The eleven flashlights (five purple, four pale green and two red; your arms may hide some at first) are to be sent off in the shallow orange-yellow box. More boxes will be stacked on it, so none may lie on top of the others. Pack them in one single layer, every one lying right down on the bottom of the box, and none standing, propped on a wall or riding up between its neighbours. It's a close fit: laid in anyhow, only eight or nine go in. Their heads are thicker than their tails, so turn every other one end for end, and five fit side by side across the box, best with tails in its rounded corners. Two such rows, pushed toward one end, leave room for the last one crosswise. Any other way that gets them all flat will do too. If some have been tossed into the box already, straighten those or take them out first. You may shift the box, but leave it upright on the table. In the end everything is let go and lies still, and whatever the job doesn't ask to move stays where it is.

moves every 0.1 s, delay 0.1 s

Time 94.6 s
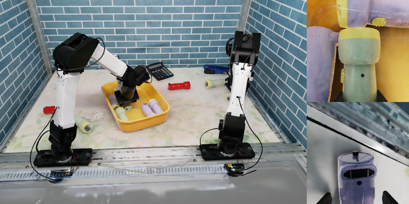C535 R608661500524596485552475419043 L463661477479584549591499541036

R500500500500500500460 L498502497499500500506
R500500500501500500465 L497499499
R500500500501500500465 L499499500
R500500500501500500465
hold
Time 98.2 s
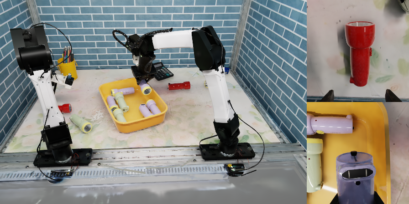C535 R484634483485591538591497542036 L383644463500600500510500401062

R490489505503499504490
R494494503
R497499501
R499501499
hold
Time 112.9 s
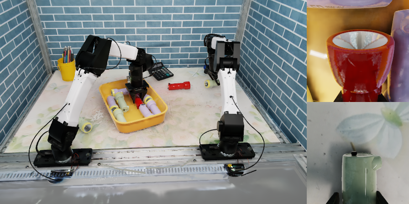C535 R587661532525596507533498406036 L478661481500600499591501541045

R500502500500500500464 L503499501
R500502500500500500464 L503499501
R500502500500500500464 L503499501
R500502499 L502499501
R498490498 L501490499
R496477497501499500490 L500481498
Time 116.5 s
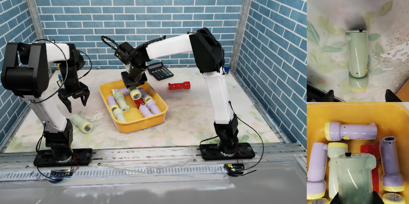C535 R472636477478583551591499541036 L420641440501600501571499571062

R495497502
R497495502
R499497501
hold
hold
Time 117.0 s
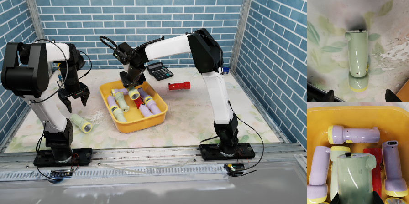C535 R470636477477582552591499542036 L420641440501600501571499571062

hold
R505510498488500493490 L498514504501500500500
R509519496476500487490 L497527509502500500500
R499528510471500486490 L496541508
R497538519468501486490 L494547509
R503547513475501488490 L495540508502500500500
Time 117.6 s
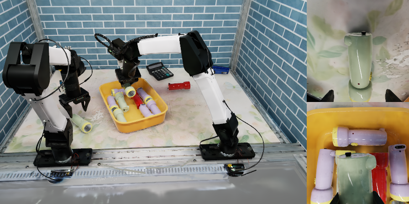C535 R463638484482590539591500542036 L419652439500600498570501571062

R509550499481500491490 L497531509
R517543483486499492490 L499520510504501500500
R510532483490498496490 L499514509504501500500
R507531487493499498490 L499508507
R504530489494499499490 L499505505
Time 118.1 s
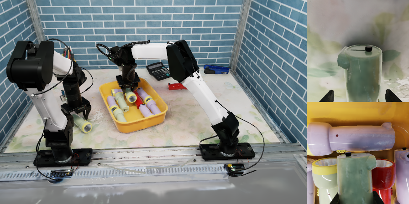C535 R467653487491596528592497540036 L418660440501600500571500571062

R502525491495499500490 L499504503
R501518491496499500490 L499504501
R502514492496499500490 L499503500
R503512491495499499490 L499503499
R504510490495499499490
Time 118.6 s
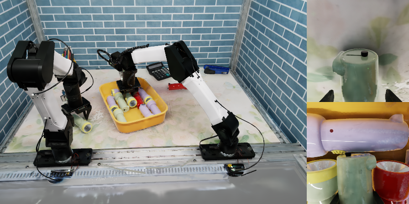C535 R466657487490596528592498540036 L418661441501600501571499570062

R504509490495499499490
R504509490495499499490
R504509490495499499490
R504507491495499499490
R503504493497500499490
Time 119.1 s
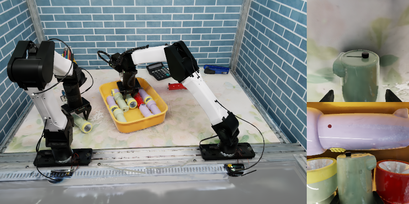C535 R467659485490596525591499541036 L418661441501600501571499570062

R502501496
R502500497
R502499498
R502499499
hold
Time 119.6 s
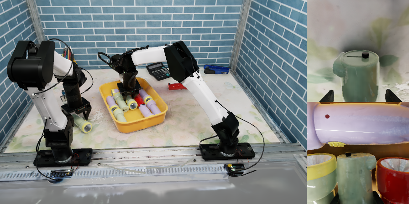C535 R467660484491597523591499541036 L418661441501600501571499570062

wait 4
R500498501
hold
R500498501
R500498501500500500514 L500500500500500500460
R500498501500500500507 L500500500500500500460
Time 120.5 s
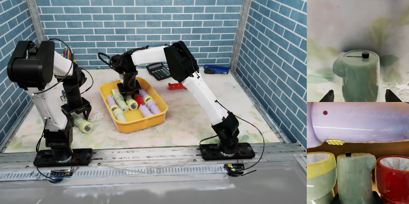C535 R467660484491597523591499541036 L418661441501600501571499570053

R500498501500500500506 L500500500499500500460
R500498502 L500500500500500500465
R499498502 L500500500500500500465
R499498502 L500500500500500500465
R499498503
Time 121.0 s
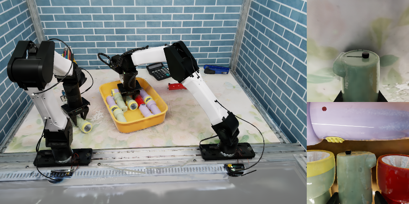C535 R468660483492597523591498541043 L418661441501600501571499570036

R500489502 L501487496498500500490
R501479500 L501475492496500500490
R504465499 L505454491495500500490
R507453498499501499500 L510436495497500500490
R519443504498515504500 L528429502501501501490
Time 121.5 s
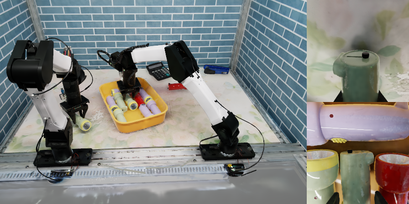C535 R467653484492597522591498541043 L419652440500600497571502570036

R531439510496529509500 L544432503502502501490
R549458515492543510519 L561449501501505500490
R560474525489552511519 L568463501500505500490
R563492529488555510511 L573480500498506501490
R563507526487555509500 L576489501498507501490
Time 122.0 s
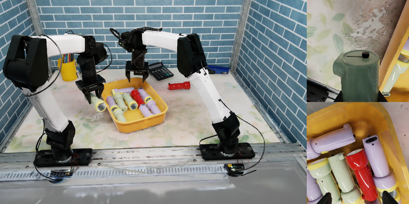C535 R482635494490597524599511495061 L444633443501600500581499558036

R559515523487555509500 L576492502500507500490
R555514524488555509500 L576492504501508499490
R554510526490555509500 L568492504502507499490
R556509526491555508500 L560493504502507499490
R556511525491555507500 L541493501501504499490
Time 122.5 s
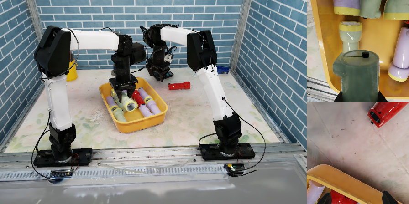C535 R504639505495598517576515437061 L471633444500600499589501545036

R556513525491554506500 L528493500501502500490
R549517523491547505500 L513492499
R543523520490541504500 L506492499
R530524511491529502500 L502493499
R519521504492520501500 L502493499
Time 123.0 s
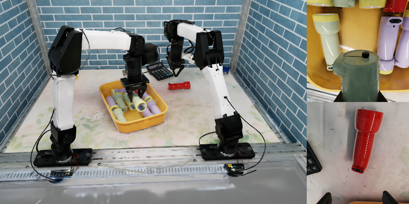C535 R527639519498599516520516403061 L480634445500600499591501542036

R509517498493511501500 L503493500
R503515497494506500500 L503494500
R501516496494503500500 L501497499
R501517496494502500500 L500499499
R501518495494501500500
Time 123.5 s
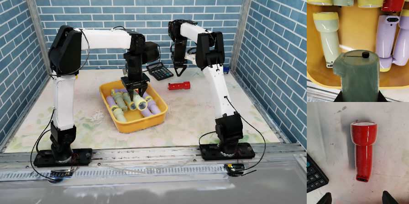C535 R530638520498599515511515402061 L481632445500600499591500542036

R501517495494501500500
R500516496495500499500
R501511496496500499500
R501505498
hold
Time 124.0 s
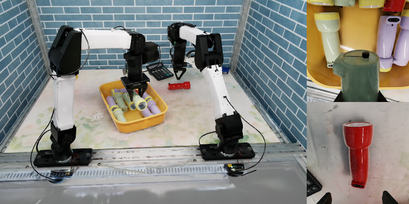C535 R529643519499600510511510401061 L481632445500600499590501543036

hold
hold
hold
R500498500
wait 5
R502510501496500500500 L495510507501502498490
R503522501492499499500 L489520514503503497490
R504534503490499499500 L482537516502503497490
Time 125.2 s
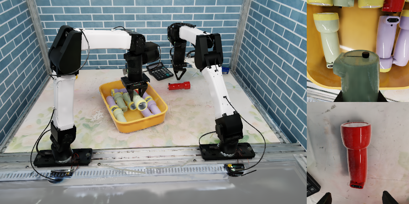C535 R529644519499600509511509401061 L480635445500600499591501541036

R506545501487499498500 L478545518502501498490
R506542499490499499500 L486541514502501497490
R503533501496499500500 L496536510503502496490
R501522498498498501500 L502529507503502496490
R499517499499498501500 L502527505502501497490
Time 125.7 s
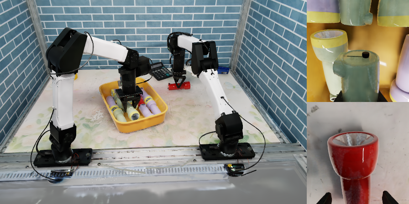C535 R531660519501600497510496401061 L473650448499600499591502541036

R498506503 L500526504
R498501503 L499527502
L499524501
L499520501
L500514502
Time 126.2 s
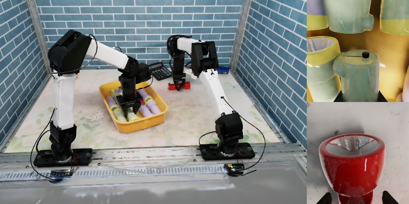C535 R530661520500600498510498401061 L474657448500600500591500541036

L499510501
L498508500
L497508499
L496508498
L496507498
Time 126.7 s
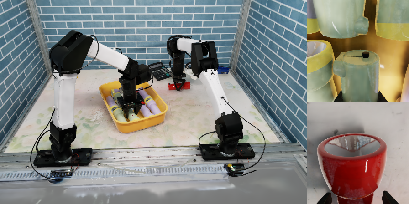C535 R530662519500600497512497401061 L474659449501600501591499541036

L497504499
hold
hold
hold
hold
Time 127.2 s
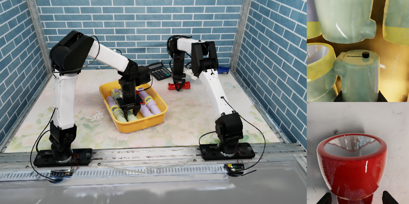C535 R530662519500600497512497401061 L473660449501600500591500541036

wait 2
R501499500501500500460 L500500499500501500514
R501499500501500500460 L500499499500501500508
R501498501501500500460 L500500499500500500507
R500496501501500500464
R501496501501500500464
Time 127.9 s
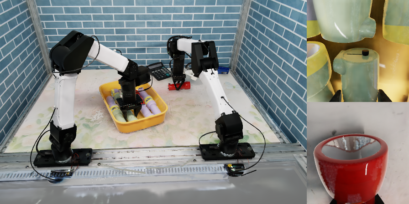C535 R530662519500600497512497401036 L473660449501600500592499540044

R501496501501500500464
R500497501
R500485500 L499490499
R499474499 L498481498499500501500
R496451498508496502490 L496466496
R493433496514492503490 L495451496499501501500
R484429477514479502490 L489437501502520492500
R476430466515467501490 L483429504505539483500
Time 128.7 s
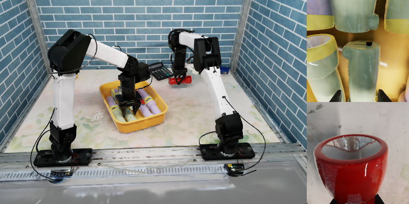C535 R531649518498600503515504401036 L472653448500600498592501539044

R463454449510455497490 L472438507510551478537
R456477439506449493490 L469450508515557475537
R455498436501447491490 L468467504518559476521
R457508437499446490490 L469478502521560477500
R459510439499447491490 L472478507526559477500
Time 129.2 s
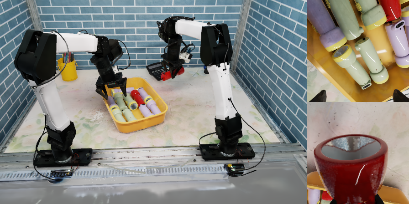C535 R515632490496600508570508429036 L455634452528596505595473482080

R460508439500447492490 L474475511532559476500
R460506438499447494490 L475472512537557476500
R460506437499447495490 L474472508540556477500
R458506439498448496490 L473472505542552478500
R457507439498449496490 L472473505543548479500
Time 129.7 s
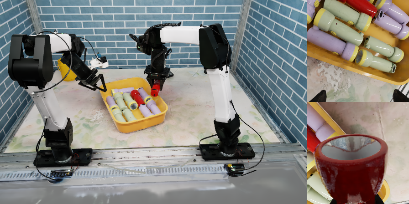C535 R500633465499600503598502483036 L440628457553584513565470431080

R461506445497455497490 L474475508540540481500
R467507450497461497490 L475475512538533483500
R477507464497472497490 L485477509530524487500
R483507475497481498490 L493480506523517490500
R488508487498489498490 L502483503515511492500
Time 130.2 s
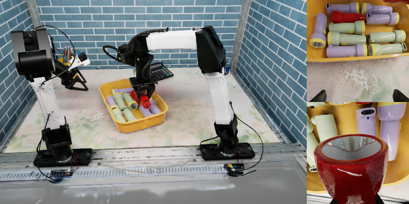C535 R487633443500600501593500536036 L426625460571568517529494404080

R491509494498494498490 L504485503510506493500
R492509497498496498490 L504487503506503494500
R493509497498497498490 L504487504504501495500
R492509497498498499490 L503488504503500495500
R492509497 L503488504502500495500
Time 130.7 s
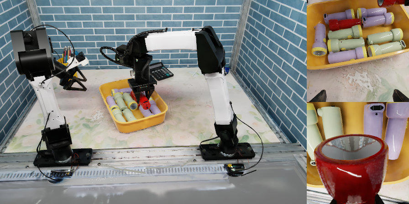C535 R487633443500600501592500540036 L426624460574565517523500403080

R493508497 L502491503502499496500
R495505498 L502494501
R497501499 L502497500
R497499501
R498499501
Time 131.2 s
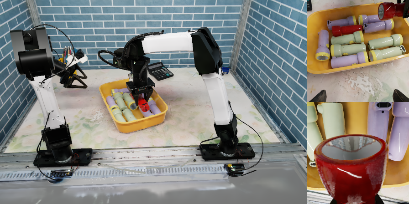C535 R486636442502600499591499541036 L427621461577562519523501403080

hold
hold
hold
hold
hold
R498512509500499500490
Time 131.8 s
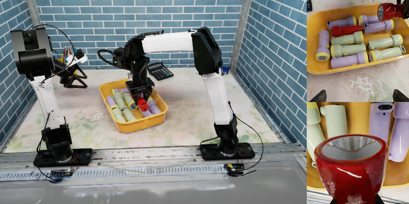C535 R485635442501600499591500541036 L427621461577561519524500403080

R494523519
R493537524
R493547526
R498546518
R502542509
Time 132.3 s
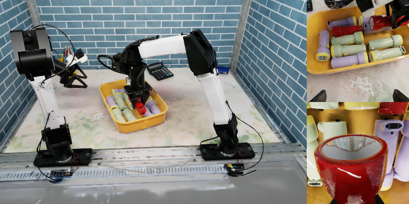C535 R482647448501600499591500542036 L427621461576562519524501403080

R503533503
R502528503
R501525503500500500490
R502526503
R503523501
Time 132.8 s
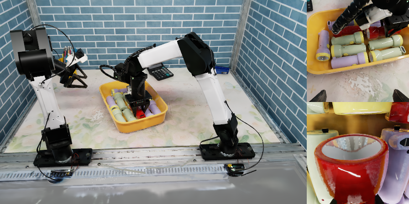C535 R482656448500600499590500543036 L427621461576562519524501403080

R504520500
R504515500
R504511500
R505509500
R505508500
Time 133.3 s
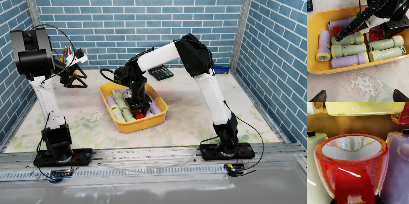C535 R482659448501600499590500543036 L427621461576562520524501403080

R505508501
R505507500
R504506500
R503503499
R503501499
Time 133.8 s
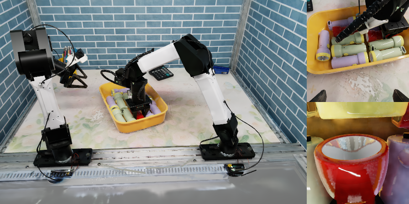C535 R483661449501600499591500542036 L427621461576562519524501403080

R503501498
R503501498
R503501498
R503501499
R503500499
R503500498
R502500499
R502500499
R502500499
R502500499500500499514
R502500499500500499507
R502501498500500499506
R501500498
hold
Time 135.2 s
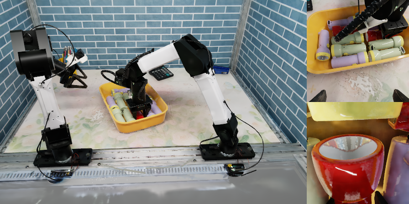C535 R483661449501600500591499542043 L427621461576562519524501403080

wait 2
R502491499
R503481499
R504467499
R504453500
R509433506502484512500
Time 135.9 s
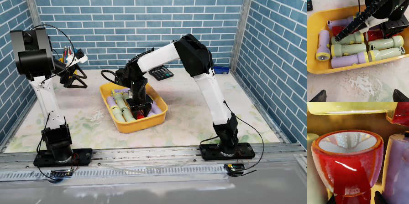C535 R485659448505600497591497542042 L427621461576562519524501403080

R513418513505469525500
R521417522511458537537
R524425528517453544537
R525443527523451545520
R521454526527450545500
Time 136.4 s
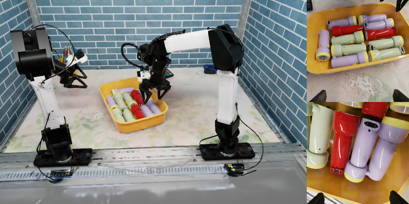C535 R501636452474596497567520572079 L427621461576562519524501403080

R520456527532453545500
R520453528536455545500
R518455528537463540500
R516457527536470535500
R508463523530478527500
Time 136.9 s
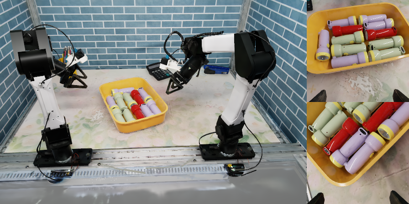C535 R519629462436577502526520595079 L427621461576562519524501403080

R504467520525484520500
R497472514520489514500
R494476510516492511500
R492479509513495508500
R493481509511497507500
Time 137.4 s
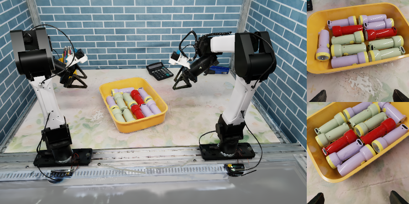C535 R521625464426567503513510599079 L427621461576562519524501403080

R494482509510498506500
R494482509510498506500
R495484508509498505500
R497486506507499504500
R498490505505500502500
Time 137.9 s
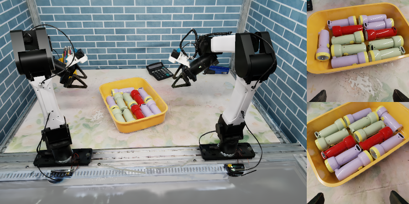C535 R519622466423563506510504599079 L427621461576562519524501403080

R499494503
R500497502
R500498501
hold
hold
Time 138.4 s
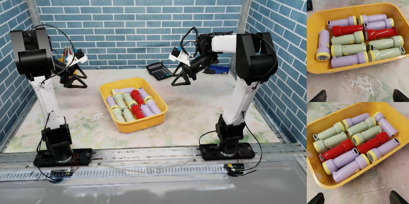C535 R519621466422562508510501599079 L427621461576562519524501403080

hold
hold
hold
hold
hold
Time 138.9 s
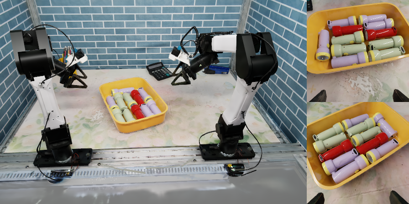C535 R519620466422562508510500599079 L427621461576562519524501403080

hold
hold
hold
hold
hold
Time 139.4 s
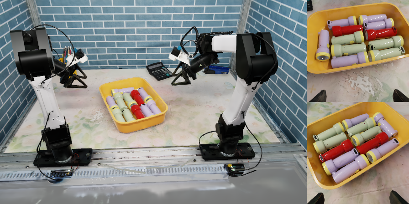C535 R519620466422562508511501599079 L427621461576562519524501403080

hold
hold
hold
hold
hold
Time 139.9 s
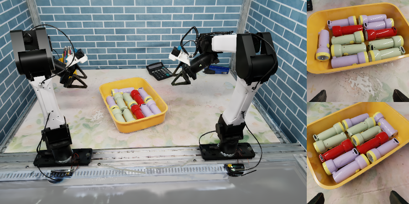C535 R519620466422562508511501599079 L427621461576562519524501403080

done
